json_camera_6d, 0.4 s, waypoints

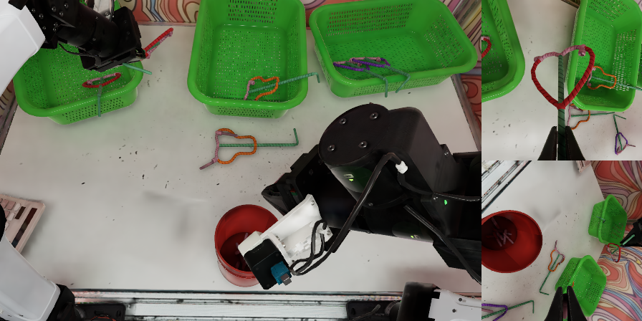R 42 42 430, -62 1 79, -47 -81 -35, 4. L -186 -191 610, 28 -2 96, 92 -29 -28, 7. Camera 690, 3 -45 -89
{"right": {"position": [0.042, 0.042, 0.430], "rotation": [-0.631, 0.589, -0.505, -0.471, -0.808, -0.353], "gripper": 0.004}, "left": {"position": [-0.186, -0.191, 0.610], "rotation": [-0.281, -0.958, 0.062, 0.917, -0.287, -0.276], "gripper": 0.007}}

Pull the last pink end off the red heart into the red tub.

{"right": {"position": [0.031, 0.066, 0.437], "rotation": [-0.605, 0.607, -0.515, -0.580, -0.779, -0.237], "gripper": 0.002}, "left": {"position": [-0.260, -0.196, 0.622], "rotation": [-0.276, -0.960, -0.041, 0.959, -0.273, -0.076], "gripper": 0.004}}
